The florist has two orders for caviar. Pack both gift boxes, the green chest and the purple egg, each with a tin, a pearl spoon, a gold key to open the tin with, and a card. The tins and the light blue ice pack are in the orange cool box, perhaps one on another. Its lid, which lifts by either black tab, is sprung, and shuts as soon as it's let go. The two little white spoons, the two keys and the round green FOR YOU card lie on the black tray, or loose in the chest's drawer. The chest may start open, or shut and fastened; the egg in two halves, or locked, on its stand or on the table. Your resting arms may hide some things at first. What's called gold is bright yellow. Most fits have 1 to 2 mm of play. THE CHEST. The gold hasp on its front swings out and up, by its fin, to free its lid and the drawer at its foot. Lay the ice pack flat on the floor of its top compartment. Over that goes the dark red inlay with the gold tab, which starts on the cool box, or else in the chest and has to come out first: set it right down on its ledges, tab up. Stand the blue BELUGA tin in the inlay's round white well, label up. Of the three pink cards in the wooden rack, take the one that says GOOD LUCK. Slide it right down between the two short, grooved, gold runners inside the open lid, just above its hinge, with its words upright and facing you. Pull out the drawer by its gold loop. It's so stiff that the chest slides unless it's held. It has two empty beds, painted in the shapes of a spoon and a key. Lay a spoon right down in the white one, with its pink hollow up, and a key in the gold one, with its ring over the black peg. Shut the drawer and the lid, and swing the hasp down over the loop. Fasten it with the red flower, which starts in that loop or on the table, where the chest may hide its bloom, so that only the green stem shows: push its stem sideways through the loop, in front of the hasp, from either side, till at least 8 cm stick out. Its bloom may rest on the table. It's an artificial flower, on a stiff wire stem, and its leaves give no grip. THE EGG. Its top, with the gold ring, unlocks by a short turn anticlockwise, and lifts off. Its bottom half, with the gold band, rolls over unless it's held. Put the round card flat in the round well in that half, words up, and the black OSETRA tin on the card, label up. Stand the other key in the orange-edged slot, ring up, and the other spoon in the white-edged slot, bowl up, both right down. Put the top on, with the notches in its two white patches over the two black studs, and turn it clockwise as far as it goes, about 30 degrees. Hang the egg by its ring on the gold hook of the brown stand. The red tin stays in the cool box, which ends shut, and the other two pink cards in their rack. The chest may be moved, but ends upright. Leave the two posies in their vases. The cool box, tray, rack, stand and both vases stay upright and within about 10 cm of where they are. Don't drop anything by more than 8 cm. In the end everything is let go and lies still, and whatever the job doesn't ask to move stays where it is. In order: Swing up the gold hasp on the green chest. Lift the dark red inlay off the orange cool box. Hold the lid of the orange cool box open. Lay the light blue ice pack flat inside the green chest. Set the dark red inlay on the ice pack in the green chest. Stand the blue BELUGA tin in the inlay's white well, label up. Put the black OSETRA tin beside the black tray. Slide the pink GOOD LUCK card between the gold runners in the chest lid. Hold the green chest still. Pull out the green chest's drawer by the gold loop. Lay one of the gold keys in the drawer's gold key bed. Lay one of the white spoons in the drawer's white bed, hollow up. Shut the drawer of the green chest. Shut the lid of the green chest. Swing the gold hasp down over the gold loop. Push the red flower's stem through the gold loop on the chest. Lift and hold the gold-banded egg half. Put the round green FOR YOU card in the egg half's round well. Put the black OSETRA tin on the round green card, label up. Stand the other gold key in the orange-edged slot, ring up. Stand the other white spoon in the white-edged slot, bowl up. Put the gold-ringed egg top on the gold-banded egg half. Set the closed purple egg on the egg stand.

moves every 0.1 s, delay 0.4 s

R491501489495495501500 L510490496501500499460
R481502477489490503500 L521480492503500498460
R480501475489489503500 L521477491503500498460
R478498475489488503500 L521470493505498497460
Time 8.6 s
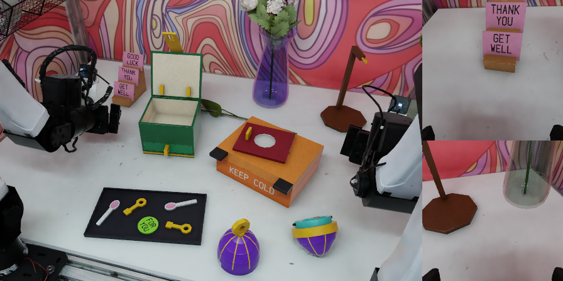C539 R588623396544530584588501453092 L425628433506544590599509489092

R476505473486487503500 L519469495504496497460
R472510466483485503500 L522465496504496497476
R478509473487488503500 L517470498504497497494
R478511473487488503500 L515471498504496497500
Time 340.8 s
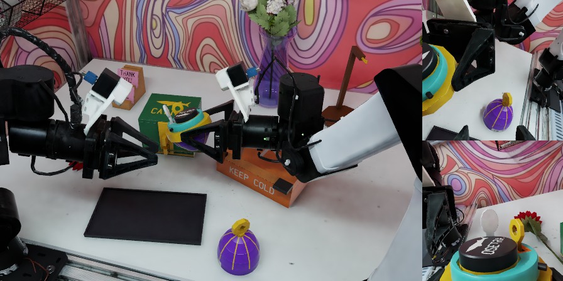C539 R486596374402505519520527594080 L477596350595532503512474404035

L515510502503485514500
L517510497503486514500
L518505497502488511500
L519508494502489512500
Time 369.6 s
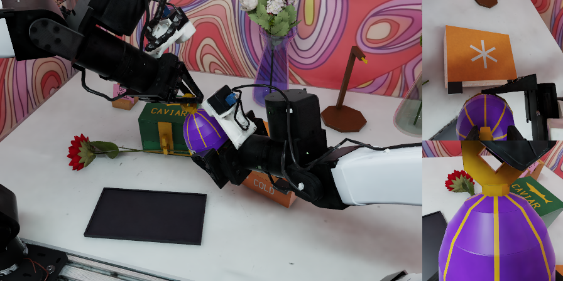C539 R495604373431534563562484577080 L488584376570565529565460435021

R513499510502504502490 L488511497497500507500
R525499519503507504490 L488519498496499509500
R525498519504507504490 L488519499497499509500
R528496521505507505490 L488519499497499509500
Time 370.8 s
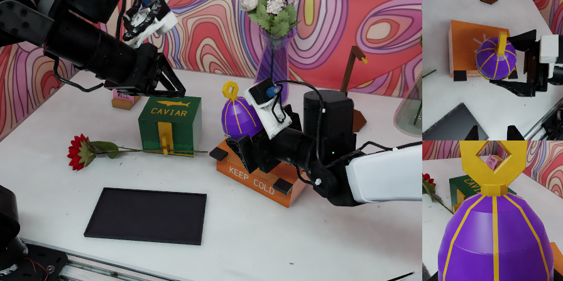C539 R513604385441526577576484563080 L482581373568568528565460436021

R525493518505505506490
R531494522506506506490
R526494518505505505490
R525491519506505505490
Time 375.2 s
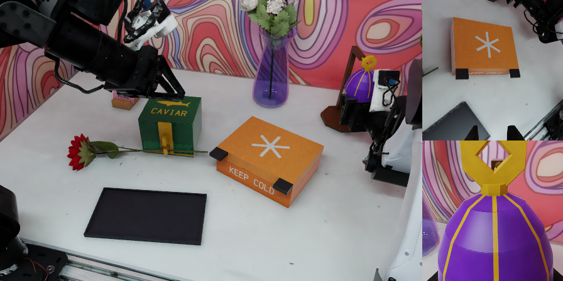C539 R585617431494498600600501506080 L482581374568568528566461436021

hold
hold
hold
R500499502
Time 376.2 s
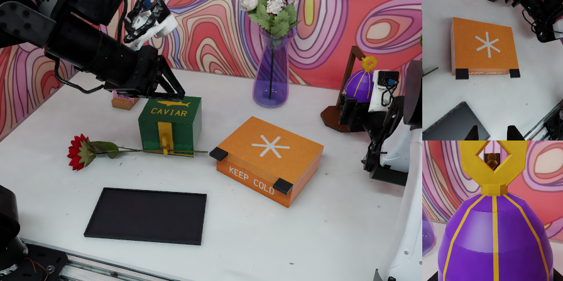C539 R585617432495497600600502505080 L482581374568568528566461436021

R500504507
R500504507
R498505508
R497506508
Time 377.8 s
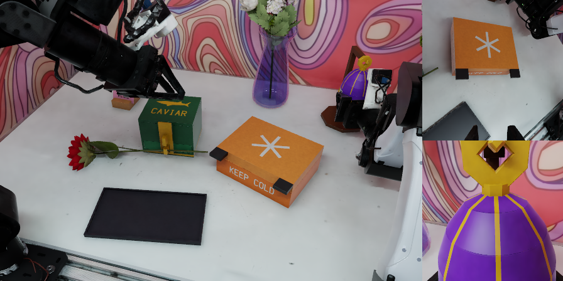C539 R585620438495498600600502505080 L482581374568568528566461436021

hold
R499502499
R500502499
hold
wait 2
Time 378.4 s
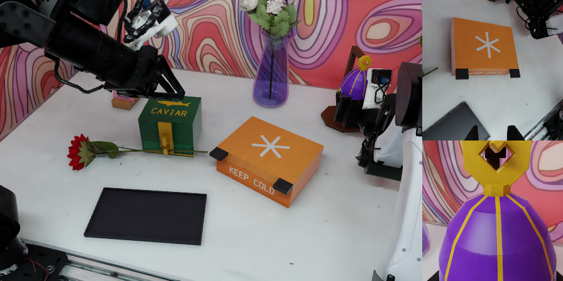C539 R585620438495498600600502505080 L482581374568568528566461436021

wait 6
R500501500500500500514
R500502500500500501512
R500502500500500501511
R500506500
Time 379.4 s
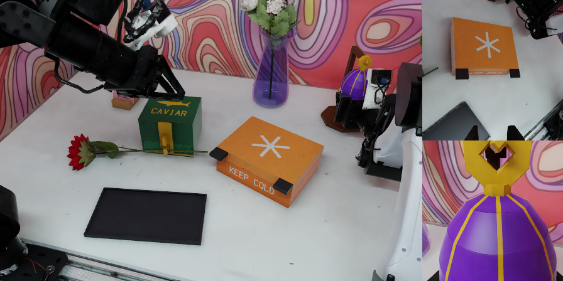C539 R585620438495498600600501505080 L482581374568568528566461436021

R500507500497500502500
R499507500497499501500
R501507491
R503507481498500501500
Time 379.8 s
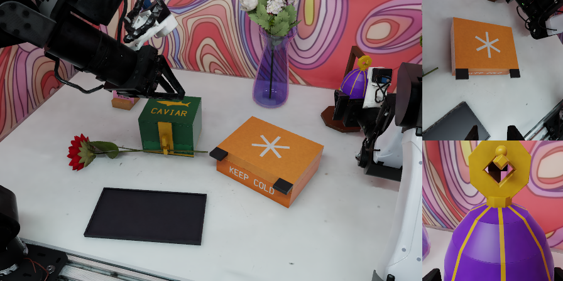C539 R585618438495495600600500505090 L482581374568568528566461436021

R504507472
R504500470
R506490471502500499500
R505482475503499498500
R503478481504499497500
R501478484501499497500
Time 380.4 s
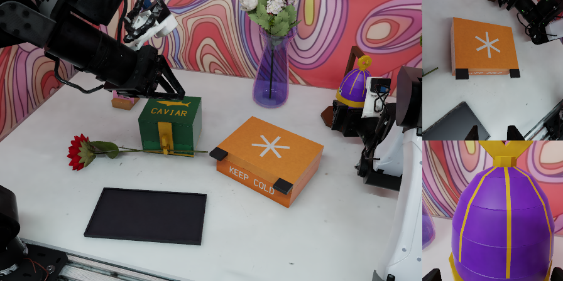C539 R584625431495500600600502505090 L482581374568568528566461436021

R501481486497499498500
R501484487495499499500
R502489491495500499500
R502492490488500500500
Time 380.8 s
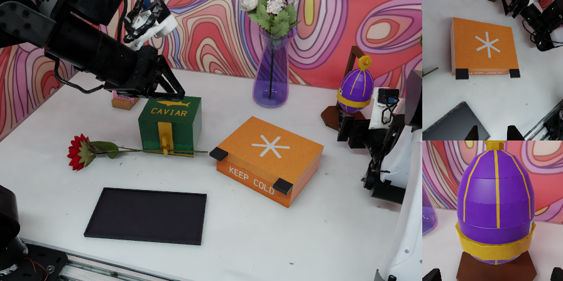C539 R586624424495500600600501504090 L482581374568568528566461436021

R502493489482500500500
R502492490484500500500
R502495492489500500500
R501509494491500502500
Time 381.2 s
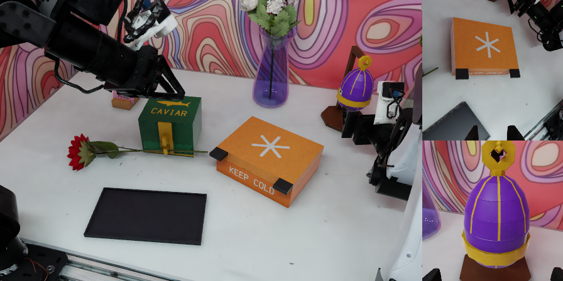C539 R586620422495506600600499505090 L482581374568568528566461436021

R501514495492500503500
R501508496495500502500
R502504496496500502500
R501501497
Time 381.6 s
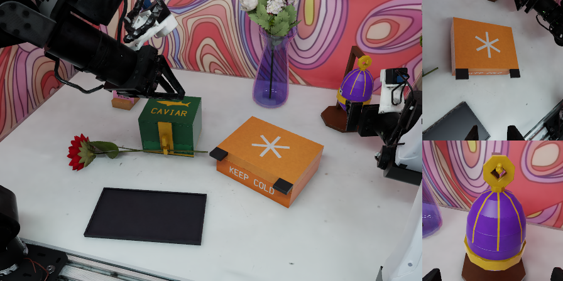C539 R586616421495513599600498505090 L482581374568568528566461436021

R501498498
R499495499
R499493499
R499495500
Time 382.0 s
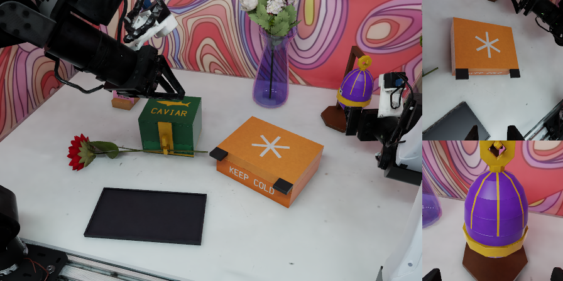C539 R586619420495518598600501505090 L482581374568568528566461436021

R500498500
hold
hold
hold
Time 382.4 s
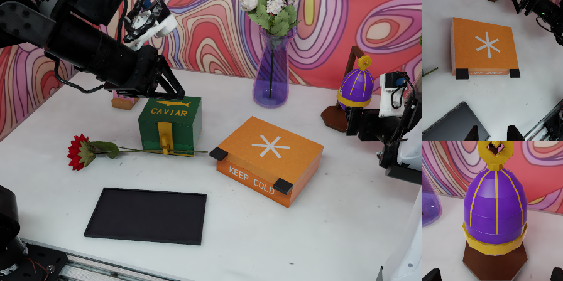C539 R586618420495517598600500505090 L482581374568568528566461436021

hold
hold
hold
hold
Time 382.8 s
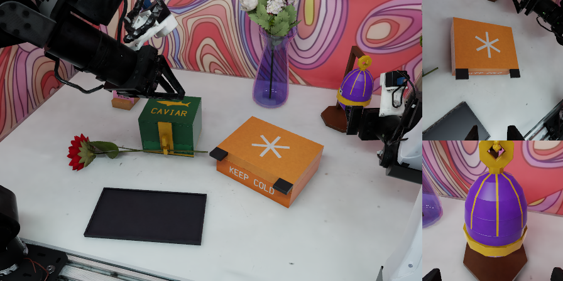C539 R586618420495517598600500505090 L482581374568568528566461436021

hold
hold
hold
hold
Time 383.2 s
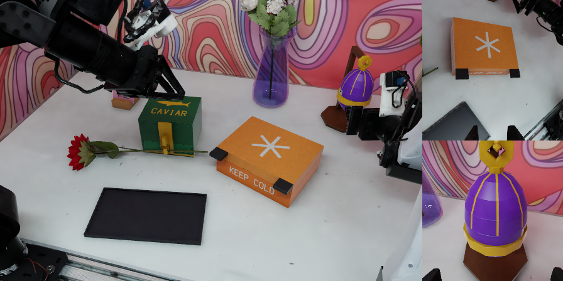C539 R586618420495517598600500505090 L482581374568568528566461436021

hold
hold
hold
hold
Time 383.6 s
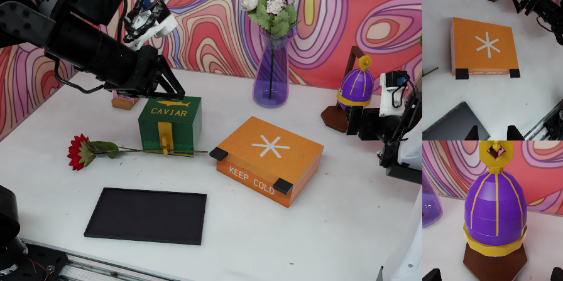C539 R586617420495517598600500505090 L482581374568568528566461436021

done
